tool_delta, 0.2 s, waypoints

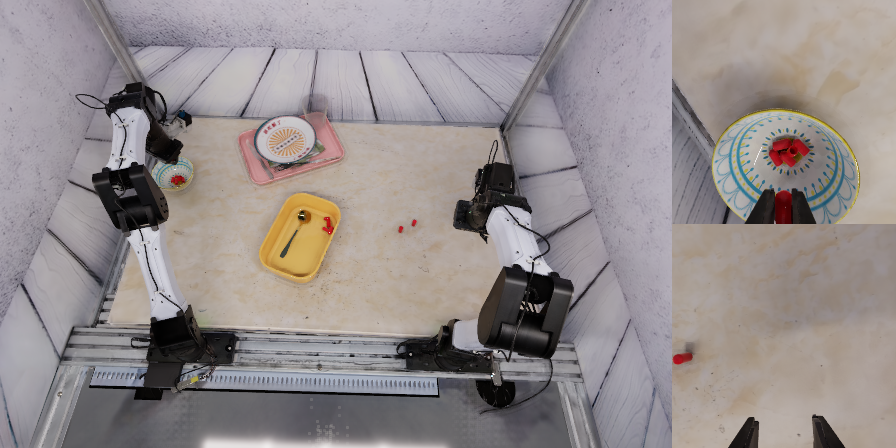R 342 829 471, 8 91 41, 98 0 -20, 29. L -458 849 678, -2 98 19, 87 11 -48, 8. Camera 951, 1 87 48, 100 -1 0

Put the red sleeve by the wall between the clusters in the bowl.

R500500500500500500501 L501480531508503489495
